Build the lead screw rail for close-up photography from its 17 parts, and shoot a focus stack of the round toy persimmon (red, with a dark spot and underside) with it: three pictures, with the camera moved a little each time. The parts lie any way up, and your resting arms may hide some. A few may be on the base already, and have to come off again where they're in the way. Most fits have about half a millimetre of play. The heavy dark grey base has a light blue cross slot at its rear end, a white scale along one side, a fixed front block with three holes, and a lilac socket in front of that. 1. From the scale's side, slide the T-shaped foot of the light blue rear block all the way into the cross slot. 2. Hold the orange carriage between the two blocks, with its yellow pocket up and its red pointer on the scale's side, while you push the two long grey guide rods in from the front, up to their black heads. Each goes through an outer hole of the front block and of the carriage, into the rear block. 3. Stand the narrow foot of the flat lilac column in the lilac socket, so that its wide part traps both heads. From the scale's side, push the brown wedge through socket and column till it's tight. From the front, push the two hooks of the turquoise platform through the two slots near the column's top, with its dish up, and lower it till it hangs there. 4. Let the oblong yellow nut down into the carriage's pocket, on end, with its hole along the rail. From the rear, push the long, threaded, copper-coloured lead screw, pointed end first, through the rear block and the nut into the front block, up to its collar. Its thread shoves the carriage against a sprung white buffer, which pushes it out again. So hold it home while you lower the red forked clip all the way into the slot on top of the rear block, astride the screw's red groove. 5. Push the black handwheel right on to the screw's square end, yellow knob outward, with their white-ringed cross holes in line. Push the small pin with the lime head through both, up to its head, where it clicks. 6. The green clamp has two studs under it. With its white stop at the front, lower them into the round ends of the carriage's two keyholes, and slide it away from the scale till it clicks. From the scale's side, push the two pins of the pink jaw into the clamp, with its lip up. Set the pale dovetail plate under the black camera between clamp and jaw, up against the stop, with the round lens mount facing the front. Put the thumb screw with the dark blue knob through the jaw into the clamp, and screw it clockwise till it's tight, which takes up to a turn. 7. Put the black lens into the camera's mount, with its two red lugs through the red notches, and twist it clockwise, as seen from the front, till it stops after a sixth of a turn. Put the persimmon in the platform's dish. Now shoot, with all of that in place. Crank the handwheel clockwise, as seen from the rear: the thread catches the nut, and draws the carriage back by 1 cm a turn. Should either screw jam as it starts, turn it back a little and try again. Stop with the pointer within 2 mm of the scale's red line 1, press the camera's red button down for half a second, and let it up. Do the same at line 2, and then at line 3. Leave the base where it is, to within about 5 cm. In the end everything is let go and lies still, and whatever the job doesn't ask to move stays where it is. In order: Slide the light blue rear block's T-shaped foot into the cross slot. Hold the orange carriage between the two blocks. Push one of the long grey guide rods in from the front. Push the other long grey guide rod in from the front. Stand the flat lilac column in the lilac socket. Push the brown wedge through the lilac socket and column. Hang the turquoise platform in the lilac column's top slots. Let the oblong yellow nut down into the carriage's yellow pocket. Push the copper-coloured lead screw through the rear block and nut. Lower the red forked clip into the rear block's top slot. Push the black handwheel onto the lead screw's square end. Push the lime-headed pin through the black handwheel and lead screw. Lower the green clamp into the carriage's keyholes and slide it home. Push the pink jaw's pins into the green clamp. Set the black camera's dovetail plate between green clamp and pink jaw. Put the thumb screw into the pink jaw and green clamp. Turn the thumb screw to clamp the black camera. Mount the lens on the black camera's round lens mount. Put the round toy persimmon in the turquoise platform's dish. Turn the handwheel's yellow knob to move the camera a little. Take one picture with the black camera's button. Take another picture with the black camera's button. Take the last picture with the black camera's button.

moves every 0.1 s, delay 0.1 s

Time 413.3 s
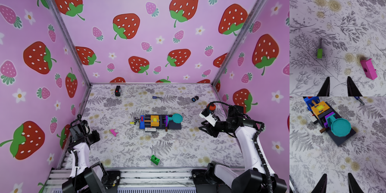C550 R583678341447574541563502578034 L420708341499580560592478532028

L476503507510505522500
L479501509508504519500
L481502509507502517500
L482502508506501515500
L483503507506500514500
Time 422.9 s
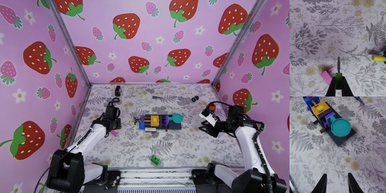C550 R583678341447574541563502578034 L457699357495588547600502507010

L533498484491501508491
L532498483492501509491
L530497482493501510491
L530498482495502511491
L530499482496502512491
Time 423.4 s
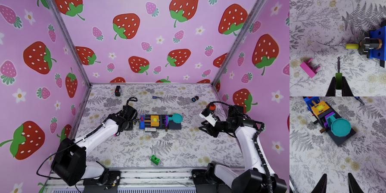C550 R583678341447574541563502578034 L475696352492590542600510498010

L529501482497502512491
L525507489499502512491
L520511495500501510491
L514513500501500509491
L510511501501500507491
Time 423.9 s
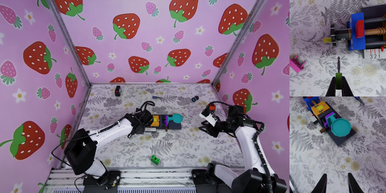C550 R583678341447574541563502578034 L487699349487590541598518491010

L504508506502500505491
L499507510502499504491
L496506512501499504491
L495506512501500504491
L494506512500500504491
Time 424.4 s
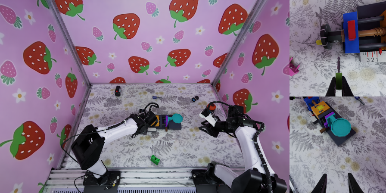C550 R583678341447574541563502578034 L489702351486590542598520491010

L494506511500500504491
L494505509500500504491
L495505504500501504491
L495505500500501504491
L495504499500501504491
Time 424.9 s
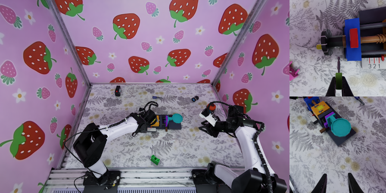C550 R583678341447574541563502578034 L489702354485589543598520492010

L494505499500500505491
L493505499499500505491
L493505499499500505491
L493505499499500505491
L493505499499500505491
L494505499499500504491
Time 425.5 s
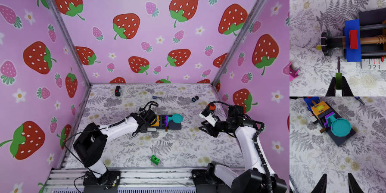C550 R583678341447574541563502578034 L489703354484589543598521492010

L495503498499500503491
L496502498
L497501498
L498501498
L499501499
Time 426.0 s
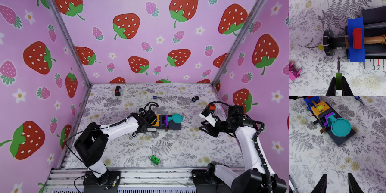C550 R583678341447574541563502578034 L488703354482589543597523492010

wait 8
L500502502
L500503505501500500491
L501503508
L501504510
L501503512
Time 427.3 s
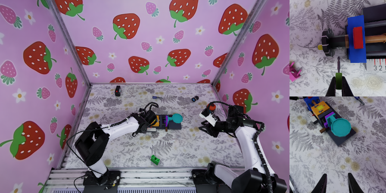C550 R583678341447574541563502578034 L488705354481589542597524491010

L503502512502501499491
L503500510
L504497509502501498491
L503497507502500498491
L503497506
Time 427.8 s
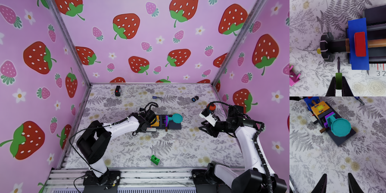C550 R583678341447574541563502578034 L487706356481589542596525490010

L503497505
L503497505
L503497505
L503497504
L503498503
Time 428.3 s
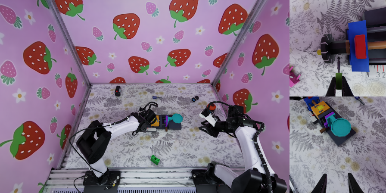C550 R583678341447574541563502578034 L487706357482588543597525491010

L503497502
L502498502
L501499501
hold
hold
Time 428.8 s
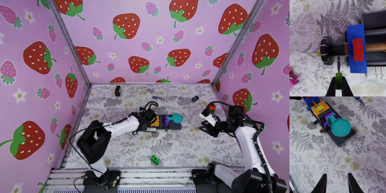C550 R583678341447574541563502578034 L488705358482588544597524491010

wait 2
L499501501
L500501502
L500501503
L501501503
L500502503
L501503504
L501504505500500499491
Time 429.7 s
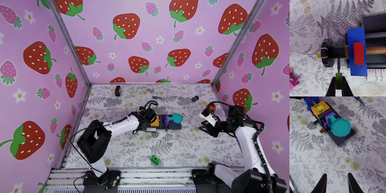C550 R583678341447574541563502578034 L488705359482588544597524491010

L501505507
L501505508
L501504508
L501504509
L501503510501500499491
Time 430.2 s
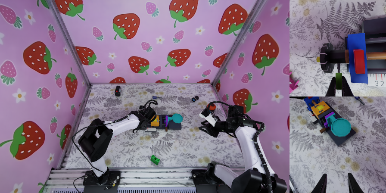C550 R583678341447574541563502578034 L488706362483588544597523492010

L501503511
L501503511503500499491
L501503513503500499491
L501502515503499499491
L501502516504499499491
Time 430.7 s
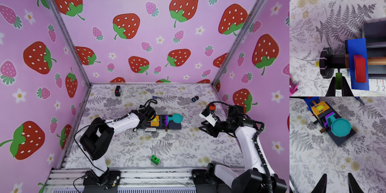C550 R583678341447574541563502578034 L488707363483588544597524491010

L502501517504498499491
L502500514504499498491
L502499512504499498491
L502500509504499498491
L502501506503499498491
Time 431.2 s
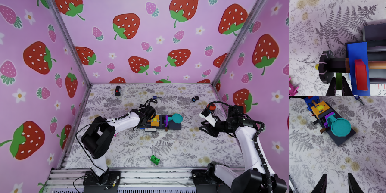C550 R583678341447574541563502578034 L488707365482588543597524491010

L501501503
L501502500502499499491
L501503497501499499491
L500503495500500499491
L500504492
L499504490499500500491
L499503493
L499502497500499500491
L499501500
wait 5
L501500502502499499491
L500499506
L500499509503499499491
L501498511504499499491
L502497514505499498491
L502496517506498498491
L502496519507498498491
L502495522508498498491
L502494525509498497491
L502494528510497497491
L502493529510497497491
L503494526509497497491
